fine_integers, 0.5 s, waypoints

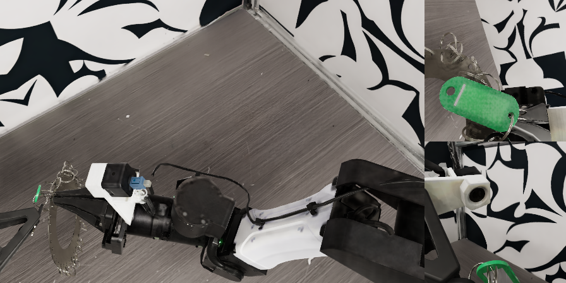R 430 24 225, 68 71 18, 72 -69 -1, 3. L 429 76 231, 16 -95 -26, -28 -30 91, 17. Camera 136 -4 753, 41 -30 -86, -59 -81 0
43003,2405,22513,-15650,-6518,-18657,309,42854,7586,23127,18448,-1550,3464,1676

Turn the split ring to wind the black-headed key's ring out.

42947,2311,23410,-15370,-6455,-18881,0,42645,7389,23121,18433,-1537,3212,948
